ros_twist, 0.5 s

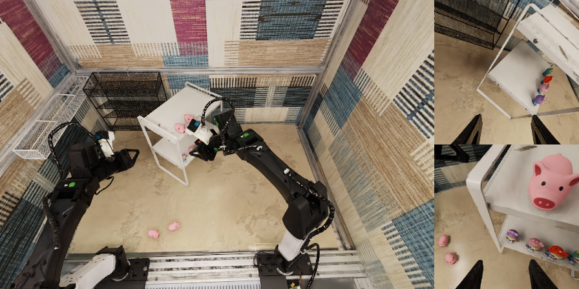R 352 17 298, 27 78 -56, 94 -34 -1, 51. L 330 254 299, 81 -32 -48, -7 -88 47, 53. Camera -117 -60 898, 63 -1 -78, -3 -100 -1

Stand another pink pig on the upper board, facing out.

right_twist: {linear: {x: -0.061, y: 0.032, z: -0.103}, angular: {x: 0.05, y: 0.00, z: 0.32}}
right_gripper: {position: 0.051}
left_twist: {linear: {x: 0.000, y: 0.000, z: 0.000}, angular: {x: 0.00, y: 0.00, z: 0.00}}
left_gripper: {position: 0.053}
